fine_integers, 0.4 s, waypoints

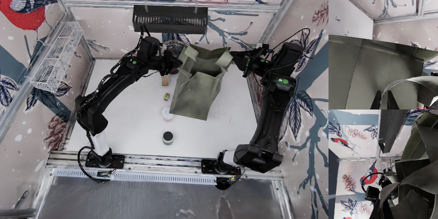R 341 -262 464, 68 72 -14, -9 -11 -99, 6. L 389 -59 353, 40 -82 -40, 6 -41 91, 10. Camera -190 -19 944, 49 3 -87, 5 -100 0
34125,-26196,46379,-16288,6376,-5648,589,38947,-5880,35286,19746,3245,3755,1011

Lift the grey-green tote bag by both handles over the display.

33052,-10145,46274,-16362,5483,-4445,0,34262,11580,36237,19251,4738,5068,0
